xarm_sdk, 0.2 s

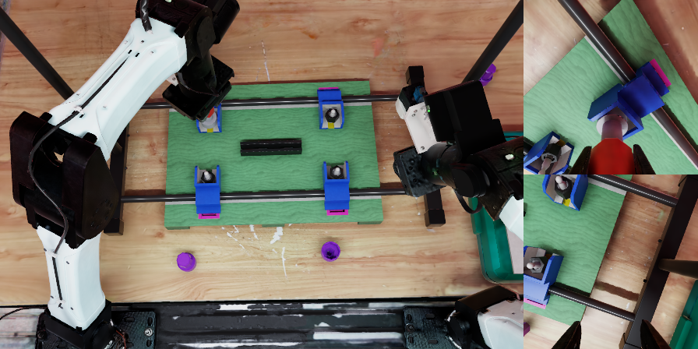R 248 -215 133, 36 13 -92, 34 -94 0, 49. L 365 118 101, -1 0 -100, 78 -62 -1, 30. Camera -7 3 846, 32 3 -95, -1 -100 -3
right.set_servo_cartesian([248.4, -214.6, 133.4, 179.9, -22.8, 20.1])
right.set_gripper_position(448)
left.set_servo_cartesian([365.2, 118.3, 100.8, -179.5, 0.5, 51.3])
left.set_gripper_position(269)

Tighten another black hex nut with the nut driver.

right.set_servo_cartesian([248.2, -214.6, 133.2, 179.9, -22.7, 20.1])
left.set_servo_cartesian([364.3, 121.1, 98.6, -179.8, 0.2, 24.7])
left.set_gripper_position(164)
